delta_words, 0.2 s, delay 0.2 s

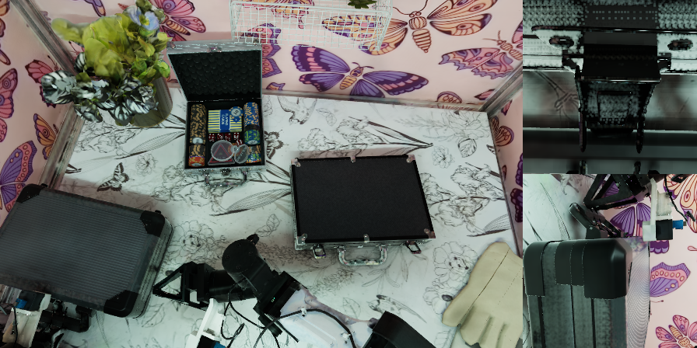R -175 664 62, -96 25 -10, -26 -96 9, 82. L -432 752 -3, 11 88 45, 98 -1 -21, 37. Camera 775, -1 91 42, 100 1 0

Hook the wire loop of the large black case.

R right 0 tipaway 0 open 1 L left 2 down 1 tipaway 0 close 6
